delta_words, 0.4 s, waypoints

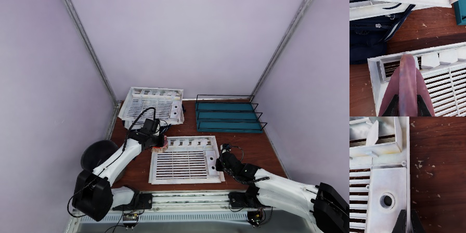R 252 820 321, -16 77 62, 98 19 1, 4. L -94 720 405, 27 85 46, 96 -21 -19, 18. Camera 861, -1 78 63, 100 1 0

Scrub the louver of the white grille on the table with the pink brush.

R right 0 tipaway 0 close 4 L right 3 up 2 away 4 tipaway 1 tipright 1 close 18
